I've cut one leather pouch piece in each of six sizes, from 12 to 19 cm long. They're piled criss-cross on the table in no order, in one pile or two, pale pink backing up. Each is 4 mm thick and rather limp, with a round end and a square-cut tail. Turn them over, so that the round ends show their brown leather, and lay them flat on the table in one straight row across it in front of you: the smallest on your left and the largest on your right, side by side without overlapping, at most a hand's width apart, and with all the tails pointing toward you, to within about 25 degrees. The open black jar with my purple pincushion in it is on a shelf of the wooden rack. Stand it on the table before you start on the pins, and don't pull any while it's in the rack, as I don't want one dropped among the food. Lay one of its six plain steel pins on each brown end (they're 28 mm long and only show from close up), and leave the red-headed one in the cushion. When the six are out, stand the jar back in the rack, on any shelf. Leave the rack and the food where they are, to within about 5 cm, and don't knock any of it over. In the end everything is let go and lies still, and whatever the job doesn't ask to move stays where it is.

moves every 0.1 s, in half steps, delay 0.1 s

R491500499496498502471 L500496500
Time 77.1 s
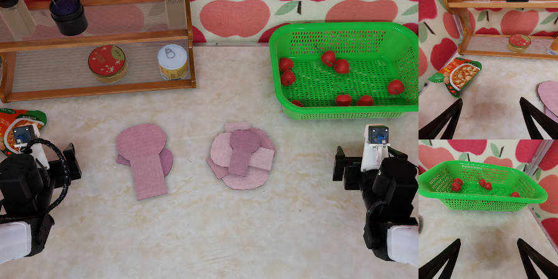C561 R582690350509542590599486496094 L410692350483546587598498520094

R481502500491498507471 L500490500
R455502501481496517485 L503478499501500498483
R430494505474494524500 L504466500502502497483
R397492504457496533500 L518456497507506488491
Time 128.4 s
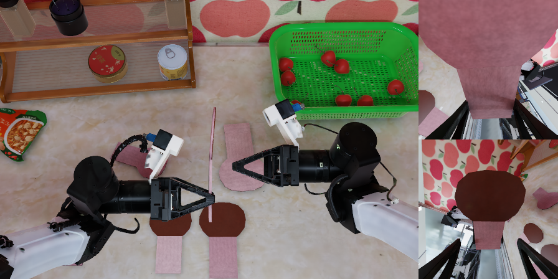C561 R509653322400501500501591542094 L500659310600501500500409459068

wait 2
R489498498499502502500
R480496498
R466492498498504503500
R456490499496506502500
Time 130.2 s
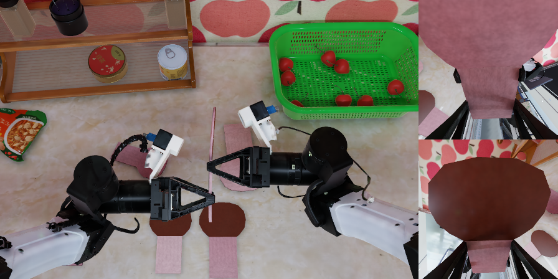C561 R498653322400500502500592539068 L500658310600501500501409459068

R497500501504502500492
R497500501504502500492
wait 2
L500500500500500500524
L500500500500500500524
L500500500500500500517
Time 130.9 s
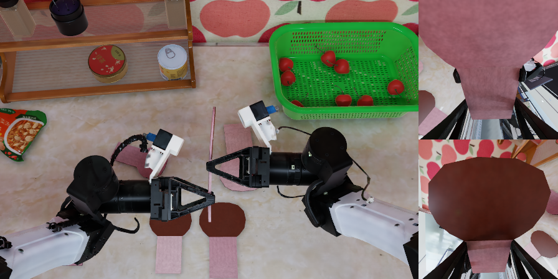C561 R497653322400499503501591540068 L500658310600501500501409459082

hold
R504502500
R504502500
R513502498 L488500500
R520502498 L476500502
R544510493495504497490 L463510511493492503500
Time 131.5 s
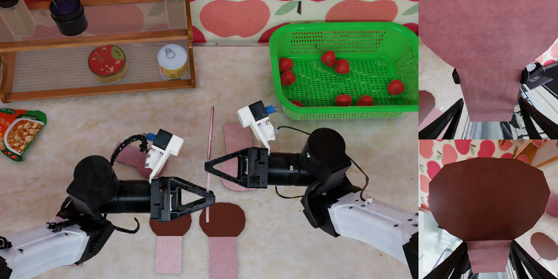C561 R497653322400499503501591542068 L500658310600501500500409458091

R564516490492510493490 L453520521487486506500
R578526482491522488490 L472546539476472516500
R580530475491530480490 L497566556468462527500
R590552470485544466490 L523592586461446546495
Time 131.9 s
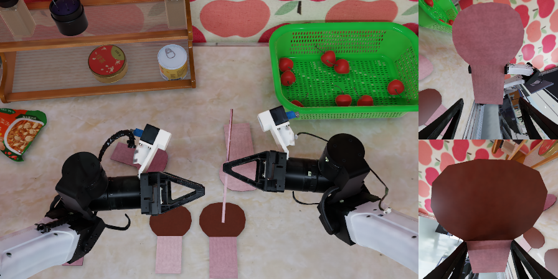C561 R506655321401503512507592540068 L496659314600503508506408462091

R604574474478554452490 L540604612459434564495
R623602473468560432490 L548620631464428588500
R638628471460562415490 L540652640463424609500
R649654461447554398490 L525680638469430630500
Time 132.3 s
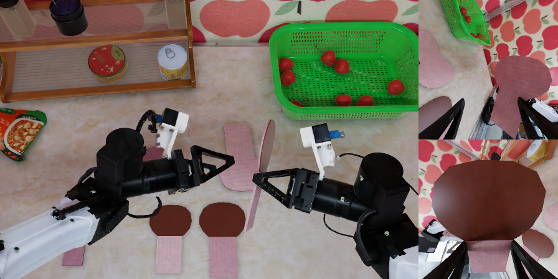C561 R522658318410521538534588534068 L507664330591529531536409480087

R658658450439544387490 L508692628474436645500
R664648439434526379490 L487684608484450649500
R668642425428512378490 L468670588491462648500
R657636416425496388490 L446646559493476633500
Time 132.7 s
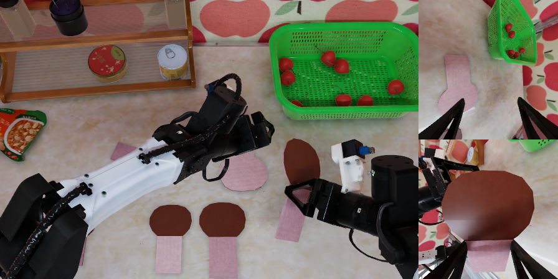C561 R543675317444568547578562503068 L522682354550572548582442501087

R647626413425484399490 L437622539495484618500
R624612420434478419490 L425594513492490591500
R606600435444476434490 L427568498491492569500
R576586450459480455490 L431552487489494549500
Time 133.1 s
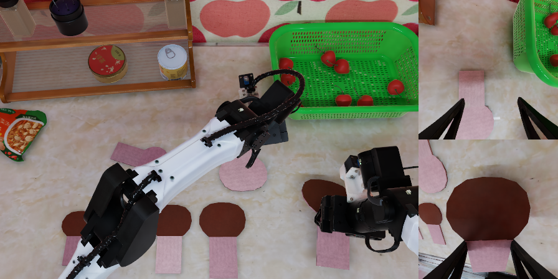C561 R562696309483597516598518494068 L524694364511585552598482507087

R555578463470484468490 L447540487491496534500
R535558469481490482490 L459542487492498525500
R521542477487496490490 L467544489492498521500
R513520482493500496490 L470542492493498519500
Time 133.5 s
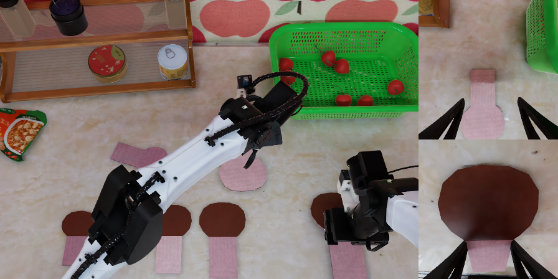C561 R569707306497600501600503501068 L520695363502586551599492509087

R509510482495502497490 L476540493494498515500
R507506476492502498490 L482532494496498511500
R506506474491504499490 L489516498497498505500
R506504471489504498490 L496504500
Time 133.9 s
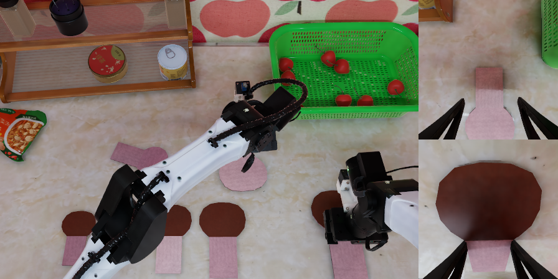C561 R570709307499600503600501503068 L516699362495587549600500509087

R506504471488504500490
R504502474491504499490
R503500479493502500490
R502500485495502501490 L502496504
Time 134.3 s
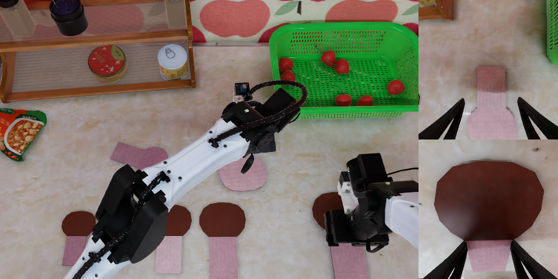C561 R571710305499600501600500502068 L516700362494587548600502510087

R501498491 L502496504
L502496504
L503496502
L503496502
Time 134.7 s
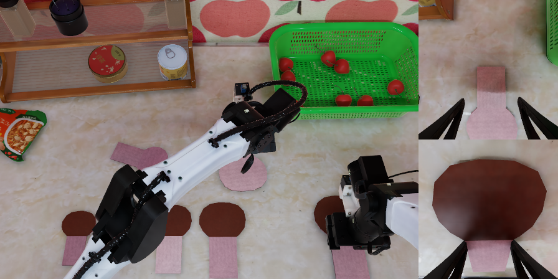C561 R571710304500600499600500502068 L516700362494587548600502510087

L503496502
L503498502
L503500499
hold
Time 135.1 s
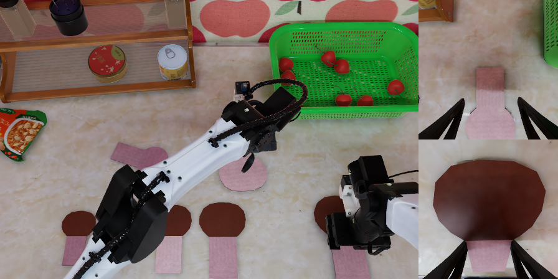C561 R571709304500600499600500502068 L516699362495587549600501510087

hold
R499500502500500500527 L500510504
R499500502500500500527 L501518510
R499488502500500500518 L504534521
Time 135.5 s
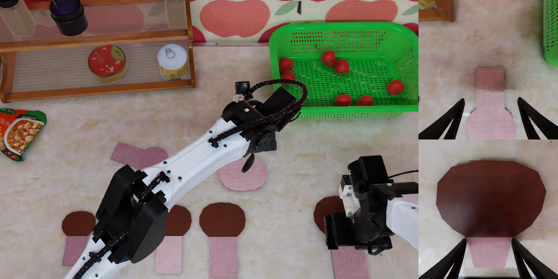C561 R571710304500600499600500502084 L516700362495587549600501510087

R499476502 L504542528500502500500
R499442502 L500540531
R500412507 L497534528
R499394509 L498520527
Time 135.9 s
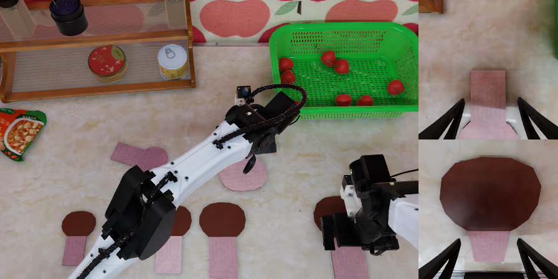C561 R571707303500600498600500502093 L517707364493588548600502510087

R500394500 L502514524503504495500
R501422487493500500500 L502510520503504495500
R501448482491500499500 L498514515
R501474482491500499500 L494514506
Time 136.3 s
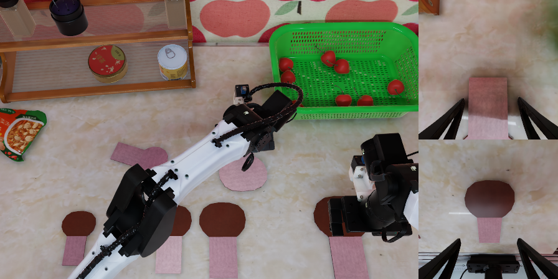C561 R571691306499600503600501502093 L517709368494587549600501510087

R502484489494500499500 L492510502
R498488499 L489510498
R497486505503498499500 L489510498
R487482511512488503500 L489510498
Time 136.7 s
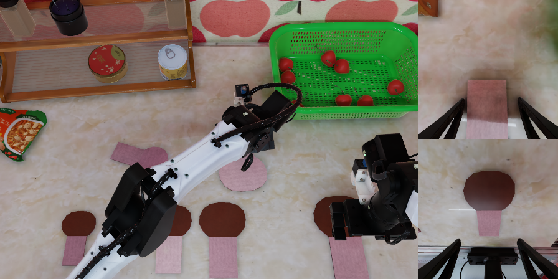C561 R571689303500600498600500502093 L517710368495586551600500509087

R477476512519480504500 L489510498
R458468512533464508500 L489510498495502501467
R440468511542450508500 L489510498495500501467
R420462513554432511500 L491510495495500501482
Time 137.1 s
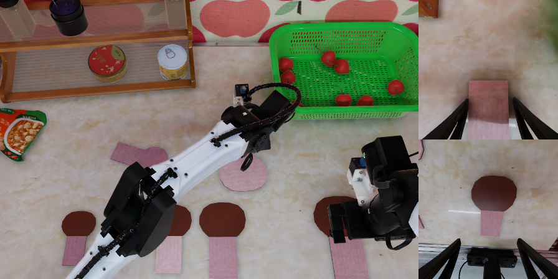C561 R568686303498600507599501511093 L517710369495586551600500509067

R407454519564420510500 L495510492495500501491
R390444525580406510500 L494510494495500501491
R378436530590398509500 L494510494496500502491
R371430533599396510500 L494496494
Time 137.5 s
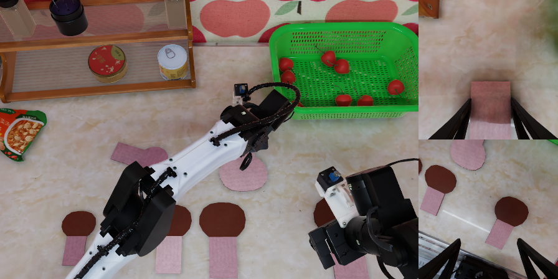C561 R556681302486594531590499544093 L516710369495586551600500509063

R365420539606398510500 L492484493
R363412539615402510500 L489452487497500498490
R356400538623404513500 L484422479496498495490
R357390536628412516500 L481388461493496480490
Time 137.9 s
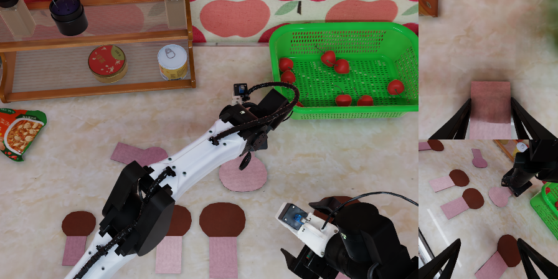C561 R536674302454569556551468580093 L515710368496587548600500508063

R359380533630418519500 L486354452494492459490
R370374527625430525500 L496334437494486424490
R381370520616440527500 L514320441496480393490
R402374512601452530500 L523324430490480368490
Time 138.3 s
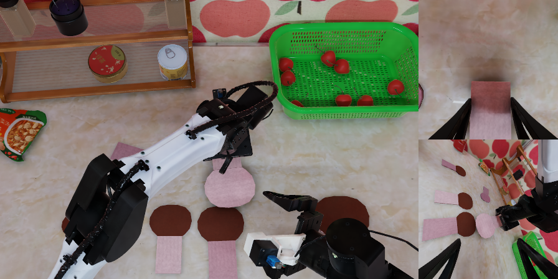C561 R518669305429539559520432570093 L506701355505594534598489514063

R419376503591460531500 L536330428485482354490
R444390497571472529500 L544334419478496349490
R460402493556480527500 L548326412476508348490
R477420491541486522500 L550318416481524360490
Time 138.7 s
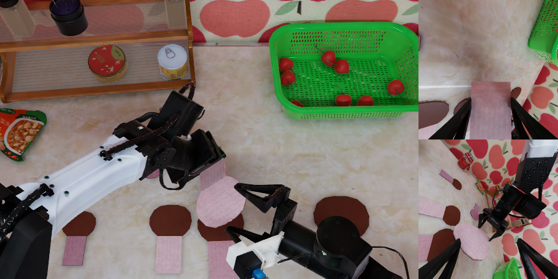C561 R508662307417517553514414549093 L499687338554581522573441535063

R485442494527492516500 L544316414483534371490
R491458495518496513500 L544324426493540394490
R492468498513498510500 L533342433500540414490
R495474497511498509500 L528368456509532438490
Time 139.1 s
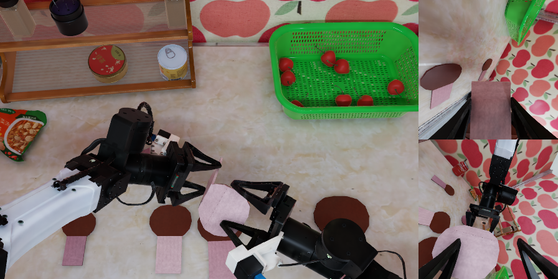C561 R506657306414507551517410540093 L500674325590544506537419546063

R495478497510498506500 L522388471514526457490
R496486500507500504500 L521404480517520468490
R499496502 L521414480517518475490
R500502504 L520420482518514478490
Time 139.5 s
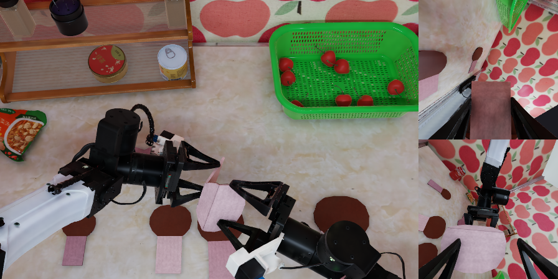C561 R505653305413501549520409537093 L500668323595530500526415546063

R503504507 L519426483517514482490
R503506507 L517428482517514482490
R503506507 L518428481517514482490
R502506504 L517432482516514484490
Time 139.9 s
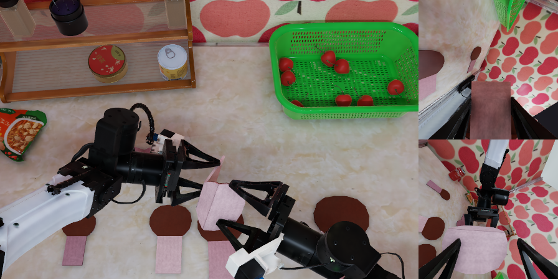C561 R505652305413500548520409536093 L501667323596528501525414545063

R502512504 L517440482514514485490
R501520505494502494500 L517452482507514488490
R502522508494504494500 L516470481502512492490
R506518510494504494500 L510488480498510496490
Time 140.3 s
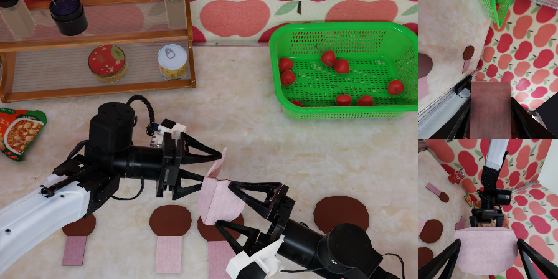C561 R504650304412497547521409534093 L502660323597524501521410537063

R506516510494506494500 L507494481495508497490
R506516510494506494500 L507494481497508498490
R506518513494506494500 L507496484497508498490
R506518513494506494500 L507498484497506498490
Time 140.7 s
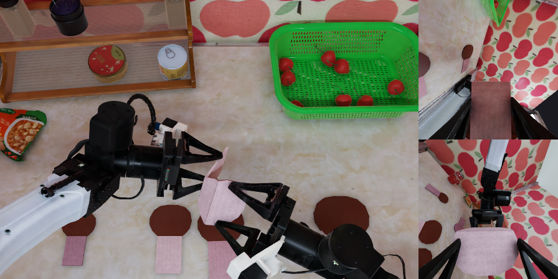C561 R504650303411496546521408534093 L502659323597523500521409537063

R506518513494508494500 L506498485497506498490
R506520513494508494500 L506498485497506498490
R508520514494508494500 L506498485497506498490
R508520514492508493500 L506498485496506500490
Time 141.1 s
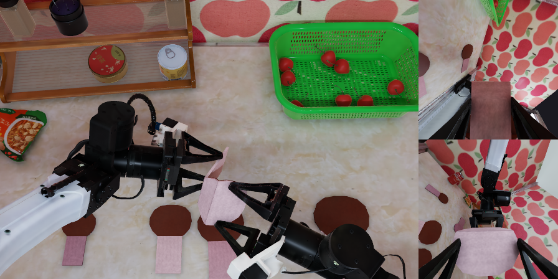C561 R504650303411496546521408534093 L502659323597522500521409537063

R508520514492508493500 L506500485496506500490
R508520514492508493500 L506500485496506500490
R505522515492508493500 L504500486496506500490
R505522515492508493500 L504500486496506500490
R507522516492508493500 L504500486496506500490
R507522516492508493500 L504500486496506500490
R507522516492508493500 L504500486496506500490
R512522512492508493500 L504500486496506500490
R517524510492508493500 L504500486496506500490
R535526504492508493500 L504500486496506500490
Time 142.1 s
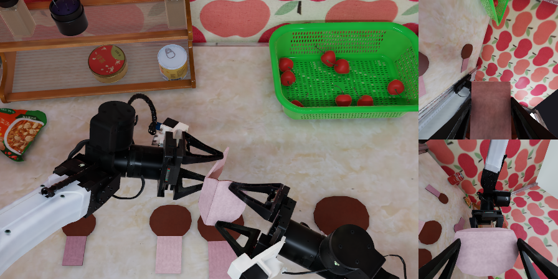C561 R504649303411496546521408534093 L502659323597522500521409536063

R549534499491510492500 L503502488
R566544495487512490500 L500504493
R572548496484516488500 L493506500
R564544498484516488500 L491510511498494503490
